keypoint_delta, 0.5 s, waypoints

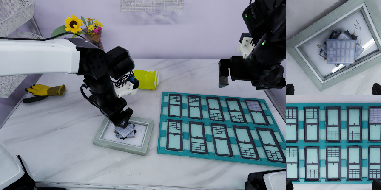R 264 329 388, 5 92 39, 99 0 -14, 94. L -103 446 381, 10 99 12, 70 2 -71, 95. Camera 558, -2 68 73, 100 2 0

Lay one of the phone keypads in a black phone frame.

R500500500 L502497499496499486501504491
